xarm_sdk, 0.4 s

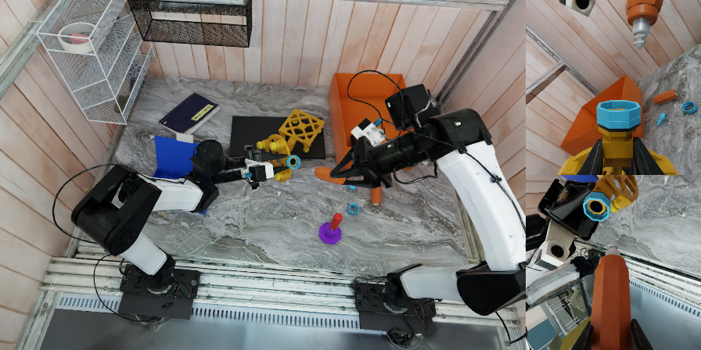R 178 -110 311, -2 71 -70, -9 -70 -71, 29. L 267 8 218, 25 -97 2, -72 -20 -67, 22. Camera -186 33 894, 52 3 -85, 7 -100 1
right.set_servo_cartesian([178.0, -109.7, 311.2, -134.9, 4.7, -2.9])
right.set_gripper_position(268)
left.set_servo_cartesian([267.0, 8.0, 218.0, -88.0, -48.2, -167.1])
left.set_gripper_position(205)

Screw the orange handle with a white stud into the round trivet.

right.set_servo_cartesian([207.8, -68.2, 311.8, -136.8, 12.2, -8.6])
right.set_gripper_position(211)
left.set_servo_cartesian([267.0, 8.0, 217.8, -88.1, -48.2, -167.0])
left.set_gripper_position(0)
